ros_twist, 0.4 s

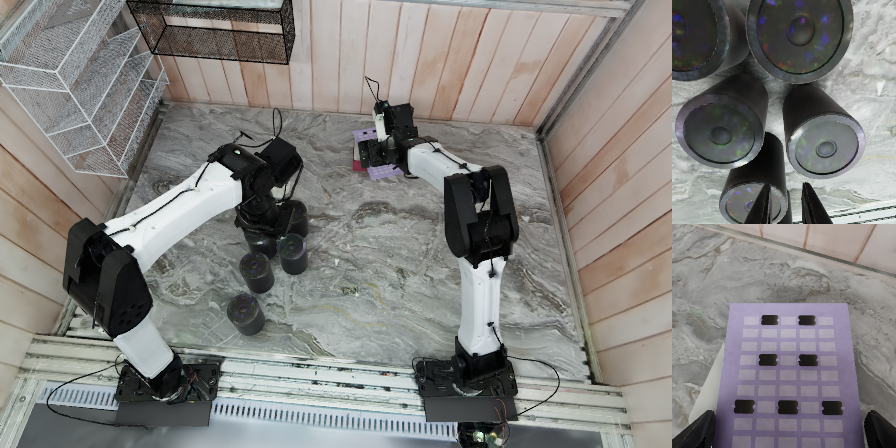R 556 -157 70, 65 18 -74, 25 -97 -1, 91. L 271 93 139, 6 -6 -100, -25 -97 5, 19. Camera -120 -24 871, 49 -2 -87, -2 -100 1

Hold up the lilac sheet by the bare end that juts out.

right_twist: {linear: {x: 0.000, y: -0.004, z: -0.005}, angular: {x: 0.20, y: 0.05, z: 0.00}}
right_gripper: {position: 0.093}
left_twist: {linear: {x: 0.000, y: 0.000, z: 0.000}, angular: {x: 0.00, y: 0.00, z: 0.00}}
left_gripper: {position: 0.019}
